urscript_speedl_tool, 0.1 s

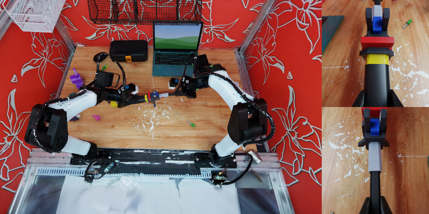R 86 721 448, -64 77 6, -8 -14 99, 12. L -119 751 432, 83 54 14, 10 11 -99, 33. Camera 869, 1 89 46, 100 -1 0

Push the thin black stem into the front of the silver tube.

speedl(in_tool([0.017, 0.000, 0.016, -0.12, 0.03, 0.05]), a=5) # right
rq_move(254) # right
speedl(in_tool([0.000, 0.000, 0.000, 0.00, 0.00, 0.00]), a=5) # left
rq_move(200) # left
